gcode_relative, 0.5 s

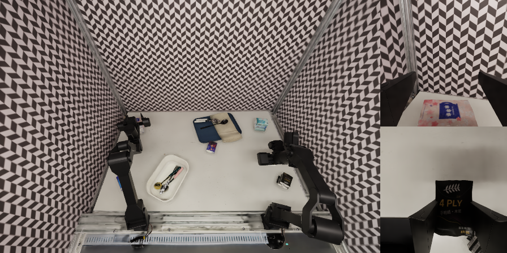R 269 -354 117, 38 0 -92, 2 -100 0, 36. L 563 422 160, 98 21 7, 21 -98 0, 79. Camera -110 67 878, 63 0 -78, -1 -100 -1

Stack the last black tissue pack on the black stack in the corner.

T1 G91 G1 X-69.7 Y-65.3 Z-13.3 A0.3 B-1.5 C-30.0 S36.2
T2 G91 G1 X0.0 Y0.0 Z0.0 A0.0 B0.0 C0.0 S78.9
